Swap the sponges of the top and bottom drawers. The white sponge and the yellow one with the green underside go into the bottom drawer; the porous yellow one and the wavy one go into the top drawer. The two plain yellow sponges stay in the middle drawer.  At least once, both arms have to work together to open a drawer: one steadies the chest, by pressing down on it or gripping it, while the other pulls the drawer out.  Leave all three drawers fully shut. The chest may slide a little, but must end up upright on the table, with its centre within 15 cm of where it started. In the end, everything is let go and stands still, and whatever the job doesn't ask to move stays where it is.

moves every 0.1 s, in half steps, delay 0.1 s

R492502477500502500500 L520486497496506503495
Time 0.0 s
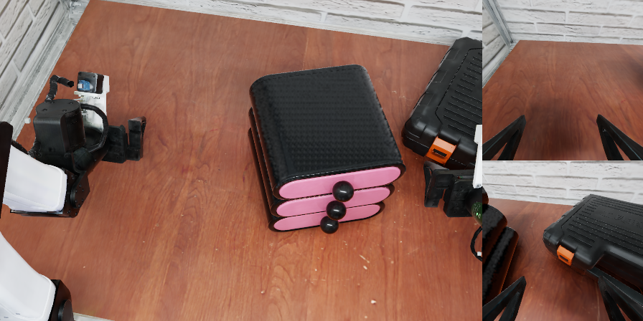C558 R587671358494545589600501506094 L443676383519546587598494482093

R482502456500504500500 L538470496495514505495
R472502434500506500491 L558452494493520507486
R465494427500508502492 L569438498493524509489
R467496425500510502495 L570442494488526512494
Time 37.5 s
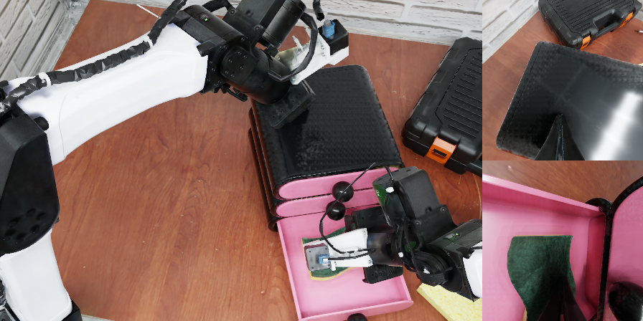C558 R538684330460582540482450585000 L523645366556578527544500410000

R488476524514500508500 L491524495495498509500
R490492524511500506500 L491524495495498509500
R491508528511500506500 L491524495495498509500
R491522530509502505500 L491522495495498509500
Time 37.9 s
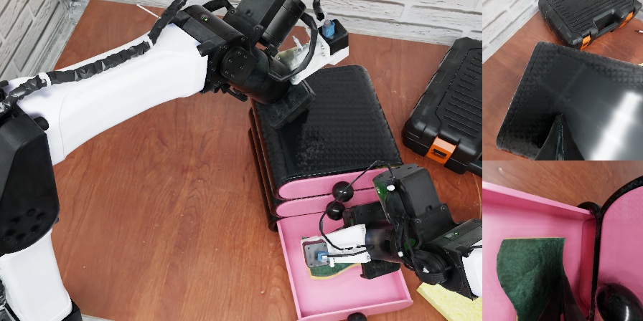C558 R537683332458580542482447583000 L523645366556578527544500410000

R494532525507502503500 L491522495495498509500
R497524517505502503500 L491524495495498509500
R502522502 L491524495495498509500
R507522485491502493500 L493524495495498507500
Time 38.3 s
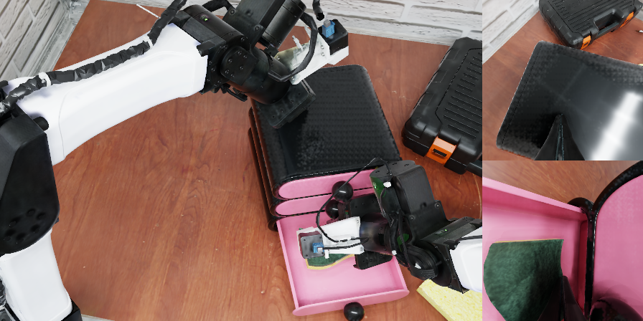C558 R535684336457577546483443580000 L523645366555579528545500411000

R507522472486504490500 L493524495495498507500
R512520463481506485500 L493524495495498507500
R517522457476510480500 L493524495495498507500
R517520448474512478500 L493524495495498507500
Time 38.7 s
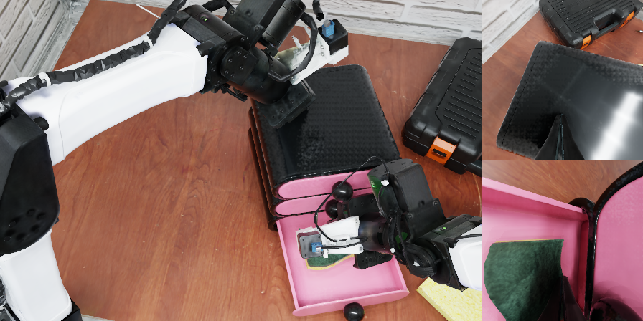C558 R535684335459580544482445582000 L523645366555579528545500411000

R520520442472512476500 L493524495495498507500
R522520439472512476500 L493522495495498507500
R526520441470512477500 L493522495495498507500
R529518442472514476500 L493524495495498507500
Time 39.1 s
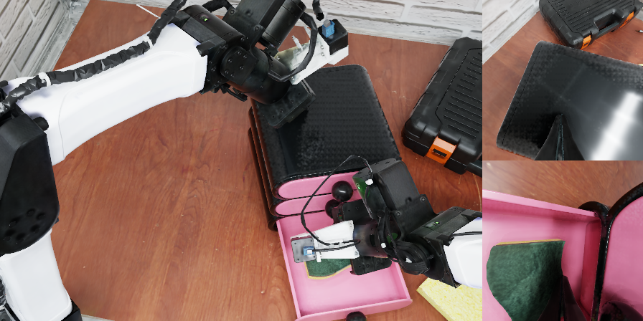C558 R535684331467587538480455587000 L523645366555578528545500411000

R529518442472512476500 L493524495495498507500
R526518451479512481500 L493524495495498507500
R526516461483510485500 L493524495495500507500
R525496469488508488500 L493522495495498507500
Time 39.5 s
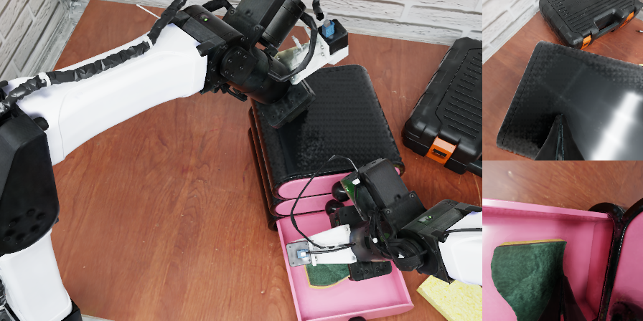C558 R536684327473591533481462590000 L523645366555578528545500411000

R524474474490506490500 L493524495495498507500
R524462461482506489528 L493524495495500507500
R520456454476504488528 L493524495495498507500
R518468450472504489540 L493524495495498507500
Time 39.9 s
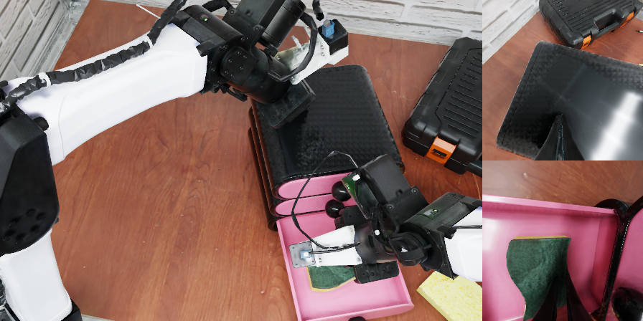C558 R538679324477594525480470593032 L523645366555578528545500411000

R517484446470504491538 L493524495495498507500
R517498444472504491528 L493524495495500507500
R514500451474504492509 L493524495495498507500
R510500462481502495500 L493524495495498509500
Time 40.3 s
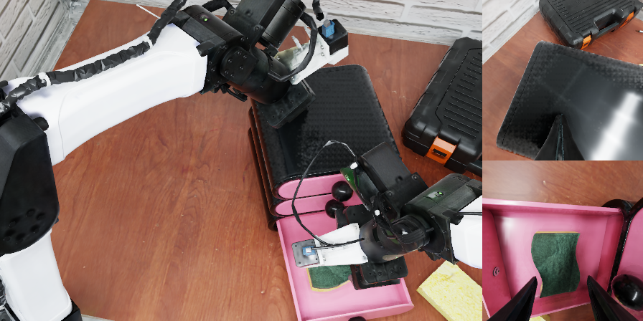C558 R539677319481597515480481596064 L523645366555578528545500411000

R506500466481502495520 L493524495495500507500
R506502466481502495520 L493522495495498507500
R507500468481502495511 L493524495495498507500
R505502473485504496500 L493524495495498507500
